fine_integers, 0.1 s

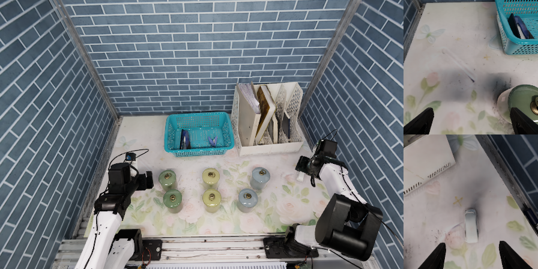R 295 -443 102, 43 -23 -87, -47 -88 0, 64. L 259 305 149, 75 0 -66, 0 -100 1, 89. Camera -125 29 883, 63 1 -78, -1 -100 -2
29534,-44308,10162,28414,-7135,7432,6436,25917,30504,14905,28560,99,12979,8910

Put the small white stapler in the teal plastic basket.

29896,-44449,9722,28397,-7148,7428,6472,25922,30508,14918,28553,100,12999,8980
